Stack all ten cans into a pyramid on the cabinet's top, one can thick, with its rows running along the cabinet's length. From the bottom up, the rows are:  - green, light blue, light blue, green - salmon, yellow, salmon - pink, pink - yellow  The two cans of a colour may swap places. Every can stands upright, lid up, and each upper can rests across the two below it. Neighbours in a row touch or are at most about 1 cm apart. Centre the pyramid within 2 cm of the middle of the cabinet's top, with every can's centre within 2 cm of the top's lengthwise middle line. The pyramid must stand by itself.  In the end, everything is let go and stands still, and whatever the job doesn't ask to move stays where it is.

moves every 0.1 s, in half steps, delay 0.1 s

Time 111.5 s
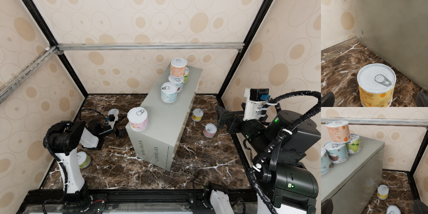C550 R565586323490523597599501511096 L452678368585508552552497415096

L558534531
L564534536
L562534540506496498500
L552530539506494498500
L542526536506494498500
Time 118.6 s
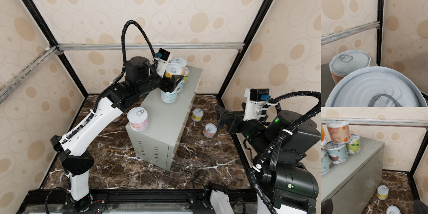C550 R565586323490522597599501511096 L521581367575512565566499425074

L498482502504500494490
L498482500504500496490
L498488498
L498496500
L500506500
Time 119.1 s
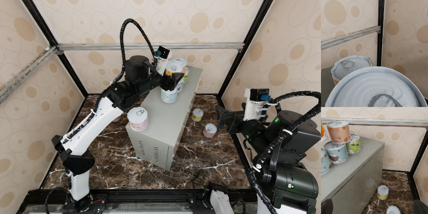C550 R565586323490522597599501511096 L521578367575508566566499425074

L500508500
L500508500
L500508500
L500508500
L500508502
L500508502
L500508502
L500508502
L500508502
L500508500
L500506500
L500506500
L500504502
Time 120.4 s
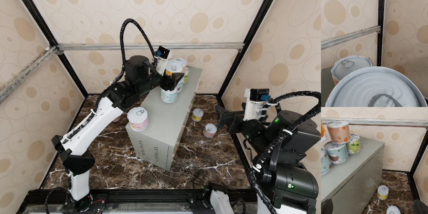C550 R565586323490522597599501511096 L521578367575509566566499425074

hold
hold
hold
hold
R490500499500496500500 L502504508
R482500499502492500500 L503508514
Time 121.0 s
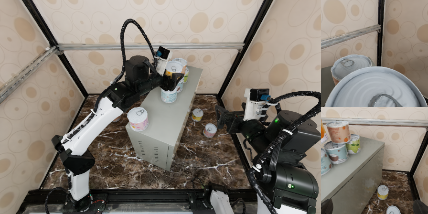C550 R565586323489522597599501511096 L521579367575509566566499425074

R474500497502490500500 L503514520
R472500496502490500500 L503516524
R472498498502490500500 L499516522
R476498499502492502500 L501518520504502496490
R478498501502494502500 L503520512504502496490
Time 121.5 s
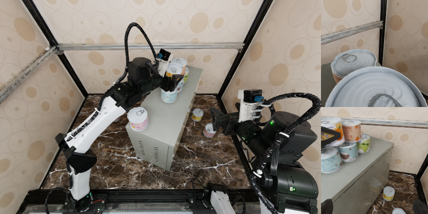C550 R559586322481522596598500520096 L521585371574513566567499426074

R478496499502494502500 L502510504506504494490
R478496499502494502500 L498498498506502494490
R480496499502494502500 L492502494
R480496499502494504500 L488504493502502500509
R478496499502494504500 L488504491
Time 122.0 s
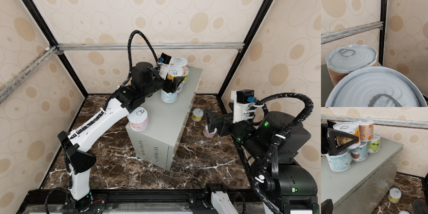C550 R554587322474522594596499527096 L523587373575507566566499425074

R478496499502494504500 L488504491498502502519
R478496499502494504500 L488506491498500504519
R480494499504494504500 L488506491498500504516
R478494499504494502500 L486506491496500504506
R476494499504494502500 L481498485496502506500
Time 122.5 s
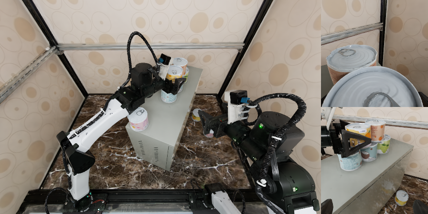C550 R548587321467522592594499534096 L523588373575507566566499425097

R476494499502494504500 L475490479496502506500
R480494499502494504500 L460486468494500508500
R480494501502496504500 L448488457491500510500
R478496501502494504500 L435494454487494513500
R478496501502494504500 L426498458485490515500
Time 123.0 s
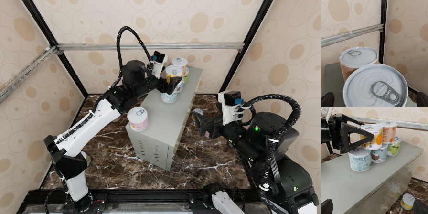C550 R542587320459521589591499542096 L514581366574508567567499426097

R486496503 L430508466483488515500
R486494503502498504500 L425524474479482515500
R484494503502498504500 L421536479475478517500
R484496505502498504500 L419544481473474516500
R488498505 L438540490477478515500
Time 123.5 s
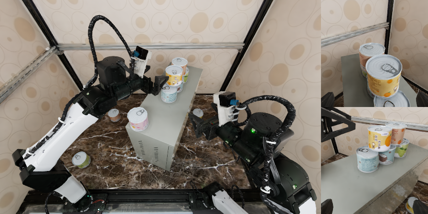C550 R539587319456520587589499545096 L499575358568514572573498432097

R488498505500498504500 L434542490477476513500
R486496505 L428546490475474513500
R482494503500496504500 L415550487473470512500
R486496505 L432544490477474511500
R486496507500498502500 L429542488479474509500
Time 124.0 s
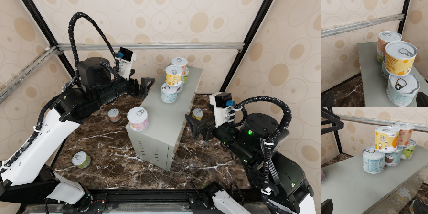C550 R536587318453519586588499548096 L484576354557522579582496443097

R482498505 L426548490477472511500
R478498505500496502500 L414556489473468510500
R486498507 L434550494477472511500
R485498509500500504500 L432554490477470509500
R480500507500498504500 L428560490475468509500
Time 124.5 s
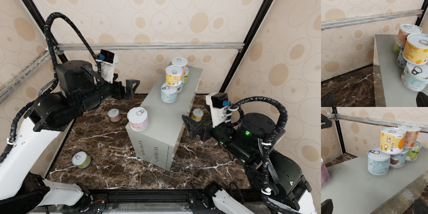C550 R533587318450519585586499551096 L471577350544527585589494456097

R476500505500496504500 L420566489473466510500
R476498505500496504500 L415570485473462510500
R474498504500496504500 L415576483473458510500
R476498505 L425580484475460511500
R474500504500496502500 L429586486475458511500
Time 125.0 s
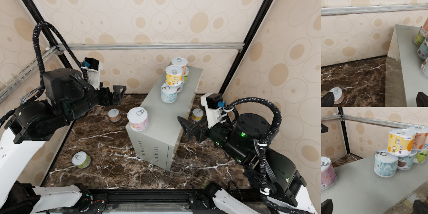C550 R528587317446518582583499556096 L455584345526536590596492475097

R474498504500496502500 L431592486475456511500
R478498505 L439588486477460509500
R476498505500498504500 L439590484479458509500
R474498503500498504500 L439590480479458509500
R476498503 L445586481481460509500
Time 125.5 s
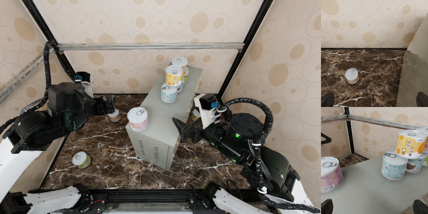C550 R524587316442518580581499559096 L443596341505544590600492498097

R476498503500498504500 L443588481481458509500
R476498505500498504500 L443592479483458509500
R478498505 L445590477483460509500
R474498503500498504500 L443590475483458509500
R474498501500498504500 L441588473485456509500
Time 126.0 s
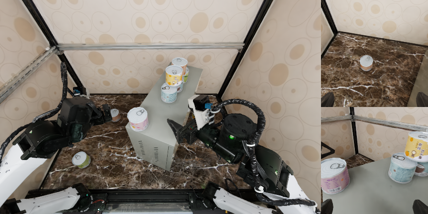C550 R519587316439518577579498562096 L434609337486550586598492520097

R476498501500498504500 L442588471485458511500
R476498503500498504500 L440590468485458511500
R476498503 L438588466487456511500
R474498501500498504500 L438586466489458513500
R474498501 L434586464489456513500
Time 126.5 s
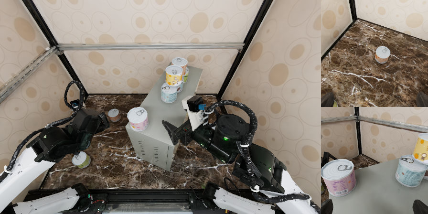C550 R515588314436517575576498565096 L425624333468554578590492542097

R476498501500498504500 L432584462489456513500
R476498501 L432580462491456514500
R476498501500498504500 L430580460491456516500
R474498499 L428580458491456518500
R474498499498498504500 L428576456491456518500
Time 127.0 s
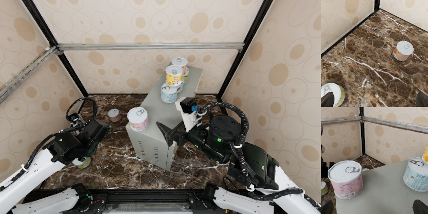C550 R510588314434517573574498567096 L417639327453557567578492562097

R474498499 L429574454491456518500
R474496499500498504500 L429574452491456520500
R476494499 L431572452489458521500
R476492497500498506500 L431572450489458521500
R476494497 L433568448489460521500
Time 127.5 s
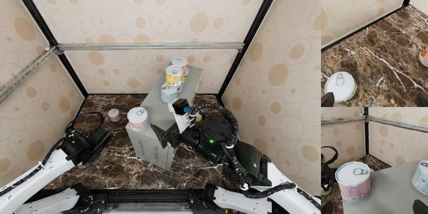C550 R505588313432517571572498569096 L408654321439559553560492579097

R478496499500498506500 L435562448489462523500
R484494501 L450542459489472523500
R484496501 L454532461489476523500
R480498499 L458526464491480522500
R482496495500500504500 L456526461489480523500
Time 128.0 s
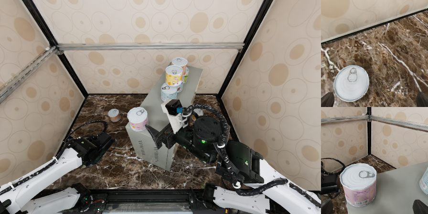C550 R501589312431518570571498571096 L402664316430559541544490589097

R486496499 L458524464485484525500
R488496501 L462518468485486525500
R486496501500500504500 L464512468485490523500
R484496499 L466510468483490523500
R484494497 L466510468483492525500
